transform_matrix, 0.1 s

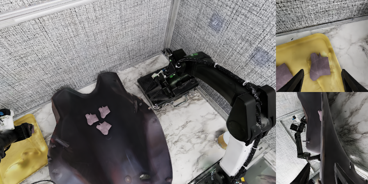R 405 -210 210, 16 87 -46, -45 -35 -82, 45. L 629 354 65, 62 -14 -77, -22 -98 -1, 66. Camera 152 -2 752, 46 -27 -85, -51 -86 -1
right matrix: 0.877 -0.453 0.163 0.405 -0.343 -0.350 0.871 -0.210 -0.337 -0.820 -0.463 0.210; gripper: 0.045
left matrix: 0.750 -0.218 0.625 0.629 -0.171 -0.976 -0.135 0.354 0.639 -0.005 -0.769 0.065; gripper: 0.066

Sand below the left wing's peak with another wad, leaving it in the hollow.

right gripper: 0.046
left matrix: 0.723 -0.252 0.644 0.636 -0.185 -0.968 -0.171 0.357 0.666 0.004 -0.746 0.051; gripper: 0.067
